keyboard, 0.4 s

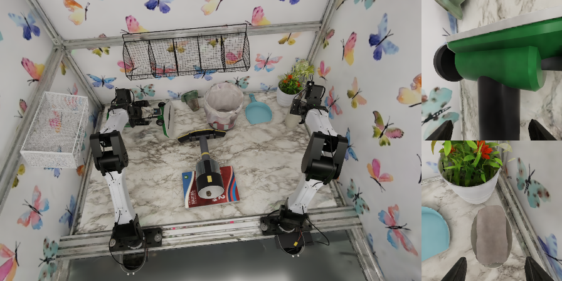R 408 802 704, 18 68 71, 97 -1 -24, 59. L -336 878 741, 32 74 59, 4 61 -79, 72. Camera 970, -2 84 55, 100 2 0

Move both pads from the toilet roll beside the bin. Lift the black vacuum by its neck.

L> a1 r3 s2
